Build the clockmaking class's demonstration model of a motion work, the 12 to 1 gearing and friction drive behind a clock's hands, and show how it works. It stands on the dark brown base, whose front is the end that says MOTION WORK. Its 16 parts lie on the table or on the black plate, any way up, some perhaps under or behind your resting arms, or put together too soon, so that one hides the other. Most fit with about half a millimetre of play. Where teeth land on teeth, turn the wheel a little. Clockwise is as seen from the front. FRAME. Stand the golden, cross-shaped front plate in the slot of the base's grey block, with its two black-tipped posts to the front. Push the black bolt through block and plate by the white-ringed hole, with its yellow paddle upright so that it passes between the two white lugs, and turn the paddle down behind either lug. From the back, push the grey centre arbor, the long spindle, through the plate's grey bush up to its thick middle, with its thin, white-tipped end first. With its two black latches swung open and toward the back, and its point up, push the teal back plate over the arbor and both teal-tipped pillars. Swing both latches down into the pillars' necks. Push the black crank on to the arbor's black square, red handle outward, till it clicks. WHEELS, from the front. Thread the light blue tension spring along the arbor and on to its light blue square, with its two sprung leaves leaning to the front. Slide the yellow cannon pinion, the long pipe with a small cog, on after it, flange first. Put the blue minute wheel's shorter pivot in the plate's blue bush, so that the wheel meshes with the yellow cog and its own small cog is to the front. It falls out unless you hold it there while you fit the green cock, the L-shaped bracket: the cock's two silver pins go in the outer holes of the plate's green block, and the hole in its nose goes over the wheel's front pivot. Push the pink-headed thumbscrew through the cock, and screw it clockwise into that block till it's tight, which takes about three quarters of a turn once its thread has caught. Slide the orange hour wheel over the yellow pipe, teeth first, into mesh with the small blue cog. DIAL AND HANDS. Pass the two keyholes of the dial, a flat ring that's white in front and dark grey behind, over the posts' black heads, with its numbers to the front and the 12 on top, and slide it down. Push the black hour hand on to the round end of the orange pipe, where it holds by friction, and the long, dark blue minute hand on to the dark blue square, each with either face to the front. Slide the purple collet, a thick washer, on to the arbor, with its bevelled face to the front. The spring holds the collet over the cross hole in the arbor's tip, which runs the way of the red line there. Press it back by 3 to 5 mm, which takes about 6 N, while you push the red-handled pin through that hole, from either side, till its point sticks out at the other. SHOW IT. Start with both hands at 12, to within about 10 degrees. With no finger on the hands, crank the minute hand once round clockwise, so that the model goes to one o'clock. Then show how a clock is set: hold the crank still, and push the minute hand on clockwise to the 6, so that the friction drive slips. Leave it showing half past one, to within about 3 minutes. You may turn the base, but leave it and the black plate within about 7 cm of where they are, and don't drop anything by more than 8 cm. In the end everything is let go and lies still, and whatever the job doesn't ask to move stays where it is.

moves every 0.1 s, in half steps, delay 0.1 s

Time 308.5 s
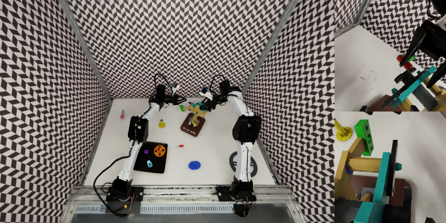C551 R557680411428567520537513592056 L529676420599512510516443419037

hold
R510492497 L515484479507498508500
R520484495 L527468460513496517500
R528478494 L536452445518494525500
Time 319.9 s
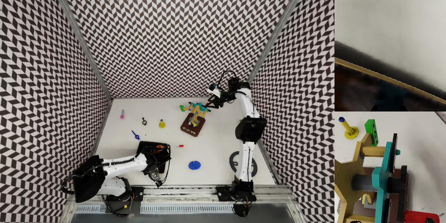C551 R566671407427566519537515592056 L470711318486596525414501449018

R524436448505514512500 L502458502
R524430466511512513500 L504456504
R518436465513512517500 L513450511510500493490
R511456453509510519500 L517448519515500491490
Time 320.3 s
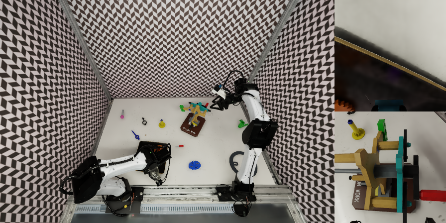C551 R570662398427564526543513589056 L471707318486596526414501449018

R510464437504512522500 L524442526521500488490
R507460455507510520500 L522448527519500489490
R505460454511510519500 L524454528523498486490
R502470446511508519500 L528458530525498484490
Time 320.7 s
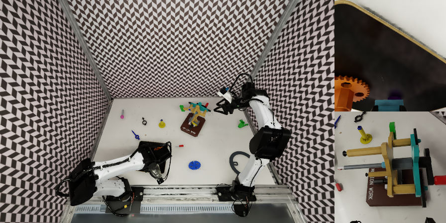C551 R572658388425560530547516587056 L473702321491594533414509450018

R503480430508510522500 L537456536529498482490
R503478452507508520500 L536460534527498482490
R498482450509506519500 L545458541529496478490
R496492446509506519500 L553454546530494474490
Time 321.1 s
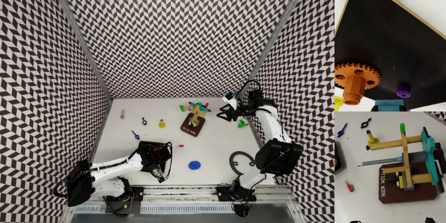C551 R573656376424554536551516584056 L475699324494591541414516452018

R495506428507508520500 L562450552534494472490
R496496448509506517500 L555454546530494474490
R493496452511506517500 L562456548530494472490
R490508451509504517500 L566456551530494472490
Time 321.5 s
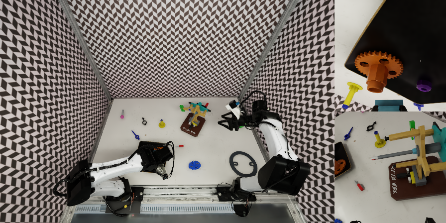C551 R573657363423548542554516582056 L481695329502585552416530454018

R489524435505506520500 L576456557532494470490
R493514452507504518500 L568458549528494472490
R491514457509504517500 L572454551530494470490
R489524457509504517500 L576452555532492468490
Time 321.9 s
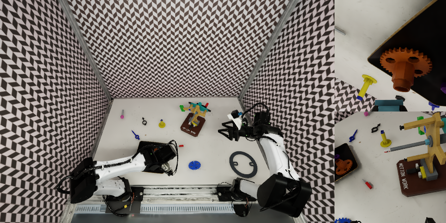C551 R572662352422542546557517580056 L488694334507579561419540457018

R486538443507504518500 L584450558534492466490
R489524457507502516500 L574452551530492468490
R493504482507500512500 L580446556534490464490
R496492504505498510500 L589440562537490459490
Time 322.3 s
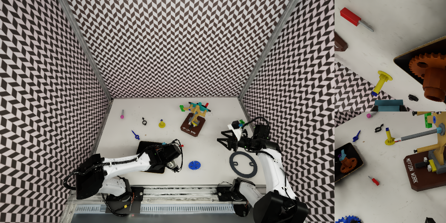C551 R570668343422538550559518579056 L496692339512571569424551460018

R499494508503498508500 L584442558535490461490
R498494506501498508500 L590436560537488455490
R498496506499498508500 L595430563543486451490
R498496506499498508500 L578434553535488457490
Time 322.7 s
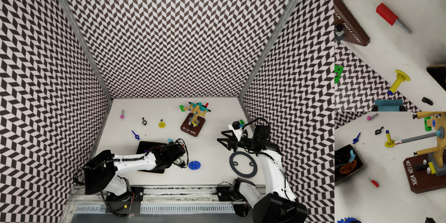C551 R570667343421536550558517579056 L506691346517560578432564465018

R498498504498498506500 L576432551537486453490
L578424551541484449490
L582426552544482443490
L580426551544480441490
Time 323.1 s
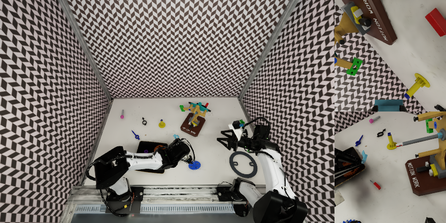C551 R570667344420534549557519580056 L514689351520546586443577472018

L567422545544478437490
L561416542543476433490
L549420535541476431490
L540424529539476431490
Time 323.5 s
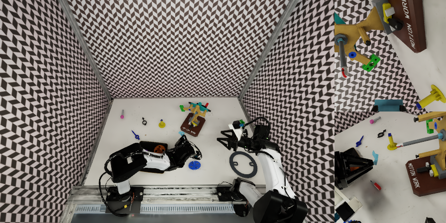C551 R570667344420534549557520580056 L522688356520528594462590481018

L530432524537476429490
L523436520535474429490
L520440523530480440490
L518440525523486452490
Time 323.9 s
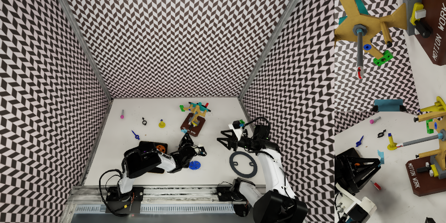C551 R570667344420534549557520580056 L526687359515512598483598491018

L516442525517490463490
L514450525512494471490
L512464523510494477490
L510474525507496481490
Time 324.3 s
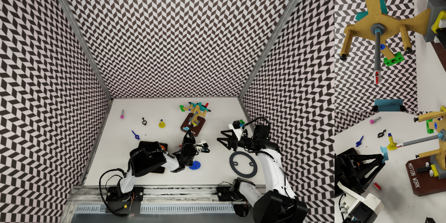C551 R570667344420534549557520580056 L529683361514506599493600495018

L510478525507496483490
L510476523507496483490
L509478517507498483490
L507478514507498485490
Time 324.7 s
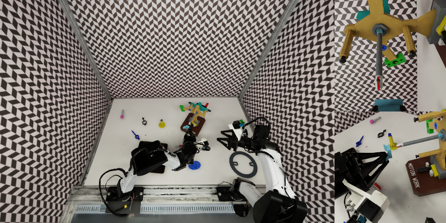C551 R570667344420534549557520580056 L529683363512505599495600496018

L505478512507498485490
L503476510507498485490
L503474510507498485490
L503474510507498485490
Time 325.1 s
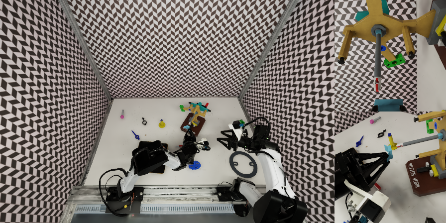C551 R570667344420534549557520580056 L530683363512504599495600496018

L503478510505498488490
L502486506503500490490
L500494502
hold
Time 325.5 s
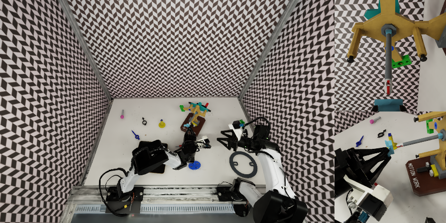C551 R570667344420534549557520580056 L530680365511501599501600499018

hold
hold
hold
hold
hold
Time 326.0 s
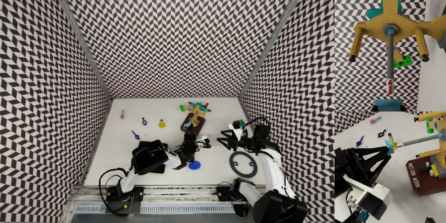C551 R570667344420534549557520580056 L530680365511501599502600499018

hold
hold
hold
hold
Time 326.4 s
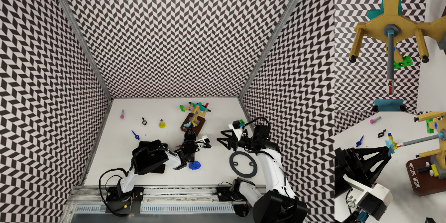C551 R570667344420534549557520580056 L530680365512501599502600499018

hold
hold
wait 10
L500498502498500500490
L500498506496502500490
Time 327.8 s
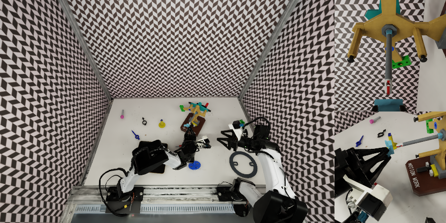C551 R570667344420534549557520580056 L530680365512502599501600498018

L500496504
L500492504
L502484500
L502482500
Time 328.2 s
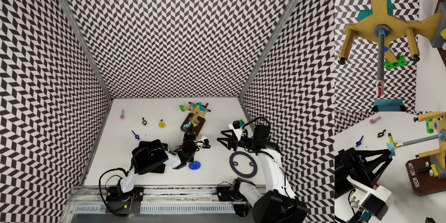C551 R570667344420534549557520580056 L530683365512504599499600496018

L502480498
L500480500502500494490
L500480500
L500480500
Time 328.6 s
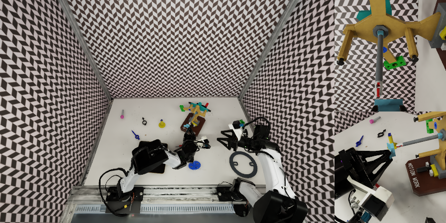C551 R570667344420534549557520580056 L530683365512505599499600495018

L500482500
L502488500
L502496500
hold
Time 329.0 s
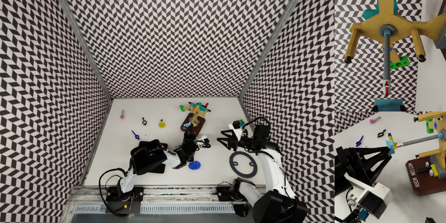C551 R570667344420534549557520580056 L530681365512504599501600496018

hold
L504498502
L504498504
L504498504
L504498504
L504500504
L504500504
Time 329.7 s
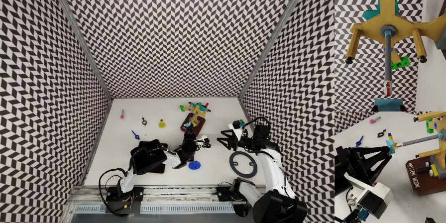C551 R570667344420534549557520580056 L530680365512504599501600496018

L502502504
L500504502
L500506502
L500506502
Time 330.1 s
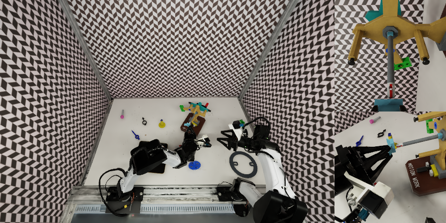C551 R570667344420534549557520580056 L530680366512503599502600496018

L500506500
L500506500
L500504500
L500504500
L500504500
L504506504
L507508508
L509508511
L509510513
L507508510
L504508506
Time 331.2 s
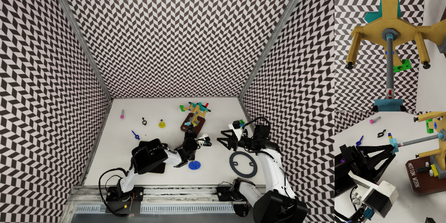C551 R570667344420534549557520580056 L531680368512503599502600496018

L502506502
L500506502
L500506502
L500506500
L500506500
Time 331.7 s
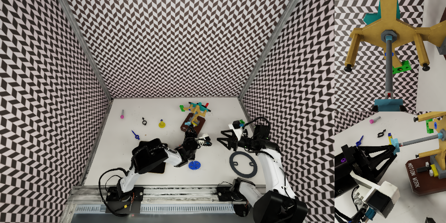C551 R570667344420534549557520580056 L532680368512503599502600496018

hold
hold
hold
L511502519
L525506536500502502490
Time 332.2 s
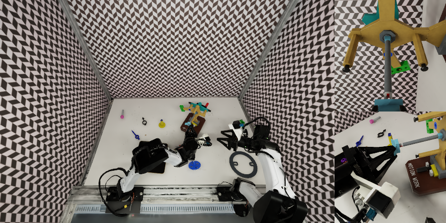C551 R570667344420534549557520580056 L532681368512503599502600496018

L534506552
L536506556498504506490
L536506554498502506490
L536508554498502506490
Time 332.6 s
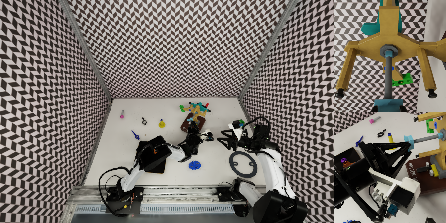C551 R570667344420534549557520580056 L537680376512502599503600497018

L524508534496502506490
L520506531498502506490
L518502529
L520502535
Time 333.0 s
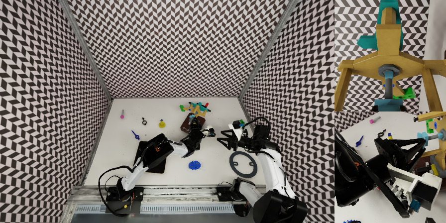C551 R570667344420534549557520580056 L541681384512502599503600497018

L514504523
L509502515
L507504512
L509502513
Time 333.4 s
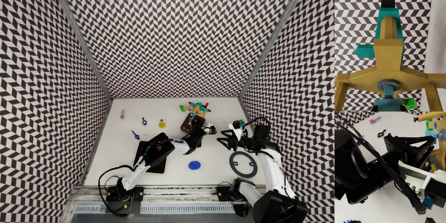C551 R570667344420534549557520580056 L543681387512503599503600497018

L509502513
L509502513
L507500514
L507500510
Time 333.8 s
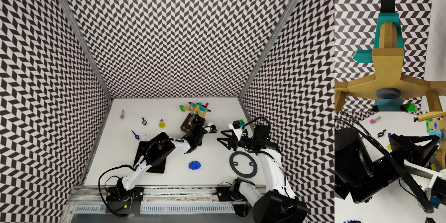C551 R570667344420534549557520580056 L545681389512503599503600497018

L505498508500502502490
L504498506
L506498504
L506498504
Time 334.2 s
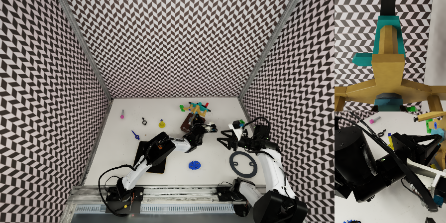C551 R570667344420534549557520580056 L545681390513503599502600497018

L504498502
L500500500
L498500498500500502490
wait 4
L498500500500500502517
L500500500500500500517
L500500500500500500515
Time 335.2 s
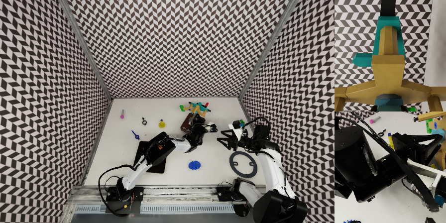C551 R570667344420534549557520580056 L545681390513503599502600497027

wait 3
L497498480500498498500
L493494460502498496500
L491496432498502504500
L492484412495508508500
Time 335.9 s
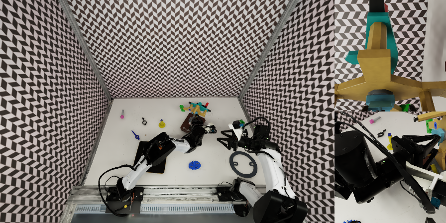C551 R570667344420534549557520580056 L544685387513506599499600495034

L496464416495508508500
L491452424491512515500
L479460435486514523500
L463484432478516534500
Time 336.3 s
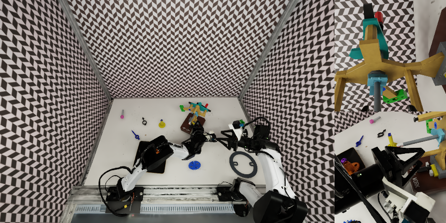C551 R570667344420534549557520580056 L542683375518512598489599490034

L459500429475520538500
L444510448470514526500
L431512467467508510500
L433510487470502500500
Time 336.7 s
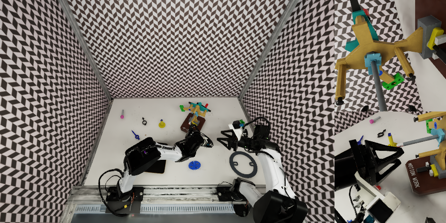C551 R570667344420534549557520580056 L535682367522527594473594479034

L429504513475492484500
L430496535478484471500
L450494530484486473500
L452484535487482465500
